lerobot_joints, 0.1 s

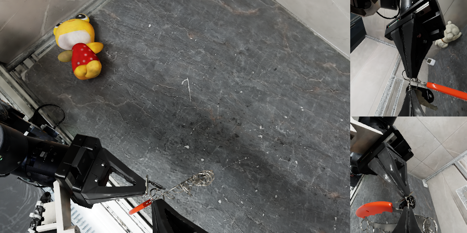R joints 63 51 58 -22 -11 -43, 117 -5 359, 26 93 -25, 78 -5 62, 1. L joints -78 34 35 4 -18 72, 113 42 352, 50 -86 6, -27 -22 -94, 2. Camera 145 -2 750, 19 18 -97, 70 -71 0
{"right_j1.pos": 63.3, "right_j2.pos": 50.9, "right_j3.pos": 58.0, "right_j4.pos": -22.0, "right_j5.pos": -10.9, "right_j6.pos": -43.1, "right_grip.pos": 1, "left_j1.pos": -77.6, "left_j2.pos": 34.3, "left_j3.pos": 35.0, "left_j4.pos": 3.8, "left_j5.pos": -18.0, "left_j6.pos": 71.7, "left_grip.pos": 2}

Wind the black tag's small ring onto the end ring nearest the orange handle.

{"right_j1.pos": 63.3, "right_j2.pos": 50.5, "right_j3.pos": 57.7, "right_j4.pos": -21.0, "right_j5.pos": -11.3, "right_j6.pos": -43.0, "right_grip.pos": 0, "left_j1.pos": -77.7, "left_j2.pos": 34.2, "left_j3.pos": 34.7, "left_j4.pos": 3.0, "left_j5.pos": -18.4, "left_j6.pos": 71.4, "left_grip.pos": 0}
